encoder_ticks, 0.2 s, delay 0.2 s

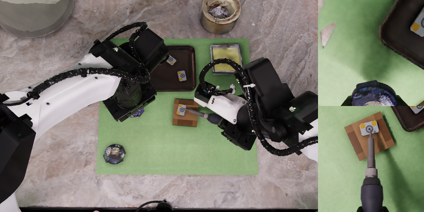R joints 32 77 44 -36 -11 -28, 226 -126 83, 21 35 -91, 88 -48 2, 18. L joints -39 110 74 -51 0 -75, 274 70 45, 5 -4 -100, 57 -82 7, 44. Camera 0 5 859, 32 1 -95, 0 -100 -1
2412,2927,2553,1637,1919,1733,18,1599,3297,2896,1467,2051,1192,44

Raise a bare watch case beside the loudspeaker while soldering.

2411,2906,2550,1669,1911,1729,0,1543,3388,3054,1374,2050,1135,33
